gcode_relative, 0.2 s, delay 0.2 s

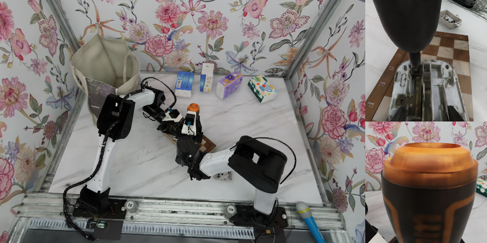R 320 -38 180, 99 -17 1, -17 -99 1, 39. L 336 19 47, -43 -79 -44, -88 48 1, 43. Camera -150 -14 859, 55 2 -83, 4 -100 0

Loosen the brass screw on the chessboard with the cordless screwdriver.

T1 G91 G1 X-3.8 Y-1.0 Z1.8 A1.8 B0.3 C10.8 S0.0
T2 G91 G1 X0.0 Y0.0 Z0.0 A0.0 B0.0 C0.0 S30.7
